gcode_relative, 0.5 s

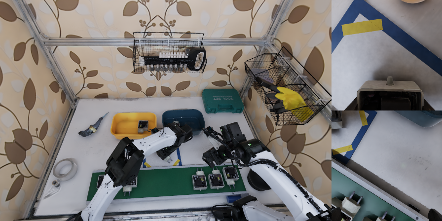R 237 -224 152, 40 23 -89, 50 -87 0, 94. L 324 -11 39, 26 25 -93, 61 -79 -4, 59. Camera -107 30 867, 65 -7 -76, -9 -100 2

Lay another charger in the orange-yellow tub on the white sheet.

T1 G91 G1 X0.0 Y0.0 Z0.0 A0.1 B-0.2 C0.1 S94.8
T2 G91 G1 X0.0 Y0.0 Z0.0 A0.2 B0.1 C-0.1 S17.5
